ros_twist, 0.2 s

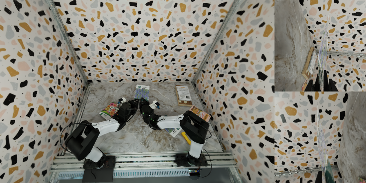R 386 14 194, 98 14 -12, -13 2 -99, 6. L 365 52 200, 85 -49 -22, 19 -10 98, 20. Camera -132 77 902, 64 -3 -76, -3 -100 2

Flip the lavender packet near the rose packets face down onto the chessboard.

right_twist: {linear: {x: -0.007, y: -0.003, z: 0.004}, angular: {x: 0.00, y: 0.00, z: 0.00}}
right_gripper: {position: 0.000}
left_twist: {linear: {x: -0.025, y: 0.017, z: 0.010}, angular: {x: 0.00, y: 0.00, z: 0.00}}
left_gripper: {position: 0.041}
